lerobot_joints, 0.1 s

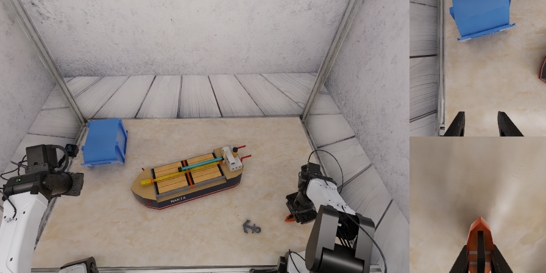R joints -19 80 43 -51 3 54, 200 -385 38, 3 -6 -100, -96 -29 -1, 25. L joints 14 61 60 -56 0 20, 261 372 202, 53 14 -84, -5 -98 -19, 36. Camera -136 -49 865, 66 -1 -75, -2 -100 -1
{"right_j1.pos": -19.0, "right_j2.pos": 79.6, "right_j3.pos": 43.1, "right_j4.pos": -51.0, "right_j5.pos": 3.4, "right_j6.pos": 53.5, "right_grip.pos": 27, "left_j1.pos": 13.7, "left_j2.pos": 60.9, "left_j3.pos": 60.1, "left_j4.pos": -56.1, "left_j5.pos": -0.3, "left_j6.pos": 19.8, "left_grip.pos": 39}

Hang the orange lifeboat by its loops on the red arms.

{"right_j1.pos": -19.1, "right_j2.pos": 78.3, "right_j3.pos": 45.0, "right_j4.pos": -54.3, "right_j5.pos": 3.4, "right_j6.pos": 53.5, "right_grip.pos": 17, "left_j1.pos": 13.7, "left_j2.pos": 60.9, "left_j3.pos": 60.1, "left_j4.pos": -56.1, "left_j5.pos": -0.3, "left_j6.pos": 19.8, "left_grip.pos": 39}
